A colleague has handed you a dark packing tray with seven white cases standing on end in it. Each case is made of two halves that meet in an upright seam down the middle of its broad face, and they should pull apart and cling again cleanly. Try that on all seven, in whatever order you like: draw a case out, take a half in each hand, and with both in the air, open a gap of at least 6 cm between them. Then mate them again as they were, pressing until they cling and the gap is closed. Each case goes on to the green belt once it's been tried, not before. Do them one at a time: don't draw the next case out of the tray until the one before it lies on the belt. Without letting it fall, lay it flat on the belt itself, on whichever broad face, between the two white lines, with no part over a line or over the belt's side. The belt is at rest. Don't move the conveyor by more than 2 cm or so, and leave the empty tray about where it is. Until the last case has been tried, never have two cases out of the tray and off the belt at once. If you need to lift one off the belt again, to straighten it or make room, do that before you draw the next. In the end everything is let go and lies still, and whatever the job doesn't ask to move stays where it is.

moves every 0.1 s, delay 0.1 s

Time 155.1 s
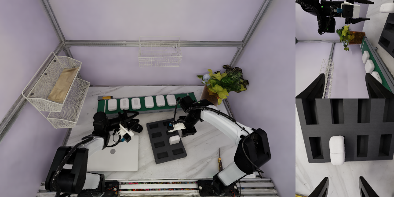C551 R551692345481598497479499598048 L489668356595501531499600500064

R500497492
R500500496
R500501498
hold
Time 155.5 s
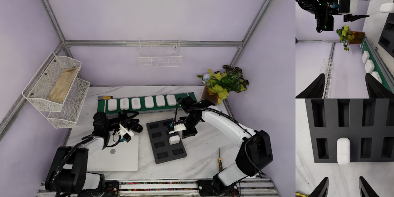C551 R551691343480598495478500598048 L489668356595501531499600500064

hold
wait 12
R496509506502500501500
R492516511505500502500
R489531510504500502500
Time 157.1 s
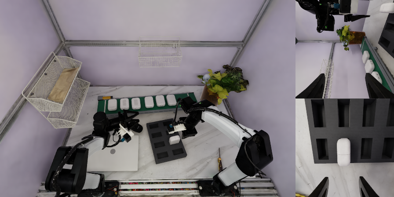C551 R550693344480598495478500598048 L489668356595501531499600500064

R487541509504500502500
R489543506502500501500
R490539504500501500500
R492526505
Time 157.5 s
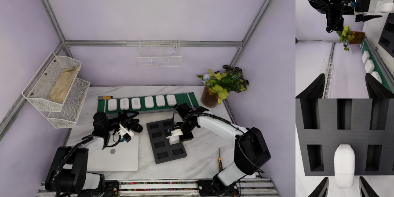C551 R548706343480598495476500597048 L489668356595501531499600500064

R495518504500502500500
R498510503
R499507502
R500505501
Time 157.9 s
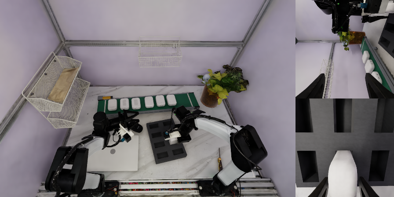C551 R547709343479598496477499597048 L489668356595501531499600500064

R500505500
R500504500
R501504500
R501504500
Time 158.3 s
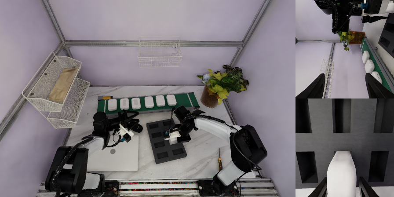C551 R547710343479598496477499597048 L489668356595501531499600500064

R501503500
hold
hold
R500500500500500500464
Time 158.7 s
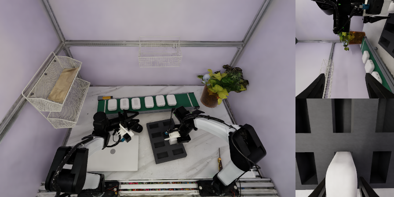C551 R547710343479598496478500597048 L489668356595501531499600500064

R501500500500500500464
R501500500500500499481
R500500500500500500486
R502491498498500498486
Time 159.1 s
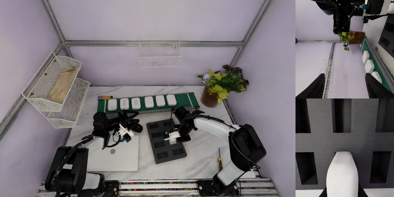C551 R547710343479598496478500597027 L489668356595501531499600500064

R503482495496500497486
R504467495495500497490
R503454495497500498490
R496438502505498503490
R489425509512497508490
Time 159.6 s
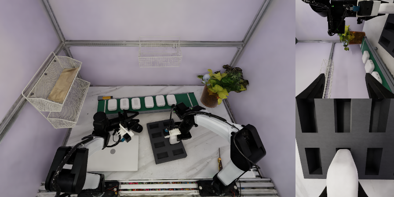C551 R546701344481598493478503597027 L489668356595501531499600500064

R478420514528491518490
R468421516540486527490
R465435509547481531490
R461445509549479533490
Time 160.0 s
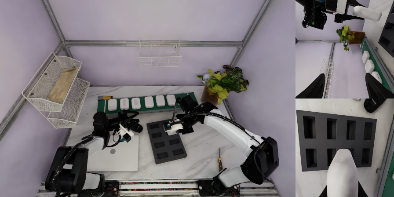C551 R542683346466593515473475593027 L489668356595501531499600500064

R458453512552477534490
R455450516555477536490
R455446517558477537490 L504500500500500500496
R455439517560477538490 L508500500
